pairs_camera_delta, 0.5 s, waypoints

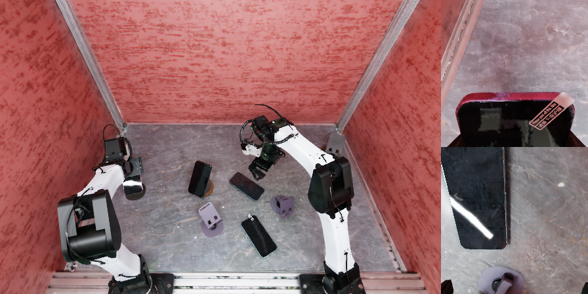R 173 90 920, -2 62 79, 64 -60 48, 95. L -365 84 919, -21 7 97, 96 -19 22, 72. Camera 881, 0 -63 -78

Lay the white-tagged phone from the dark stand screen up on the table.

R: rotation rx=+0.0 ry=+0.0 rz=+0.1 grip=+1 | L: position x=-2 y=-29 z=-19 rotation rx=-0.6 ry=+0.1 rz=-0.1 grip=-26
